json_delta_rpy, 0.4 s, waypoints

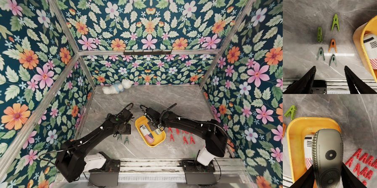R 249 -30 115, 34 8 -94, 50 -86 11, 54. L 202 191 104, 19 1 -98, 1 -100 0, 67. Camera -109 54 904, 63 1 -77, 0 -100 -1

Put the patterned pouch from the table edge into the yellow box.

{"right": {"position": {"x": 2.3, "y": 1.5, "z": -45.5}, "rotation": {"roll": -4.6, "pitch": 3.0, "yaw": 1.0}, "grip": 0.46}, "left": {"position": {"x": -0.1, "y": -0.1, "z": 0.0}, "grip": 0.72}}
